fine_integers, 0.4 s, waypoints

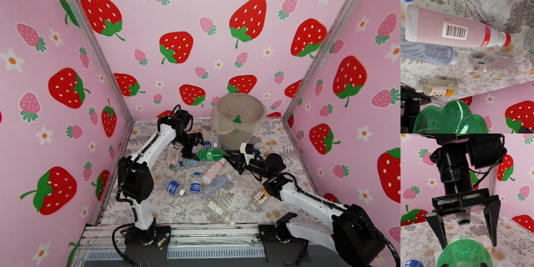R 259 -53 282, 44 90 7, 90 -44 1, 24. L 325 63 210, -4 -59 -80, 94 -30 17, 84. Camera -118 62 883, 64 0 -77, -1 -100 -1
25903,-5348,28200,-14703,-9322,-15865,2392,32472,6304,21048,21337,14783,-5361,8357

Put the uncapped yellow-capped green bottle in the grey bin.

26036,-9405,32604,-16227,-9256,-15777,0,31313,7055,22334,22848,12993,-4572,8440
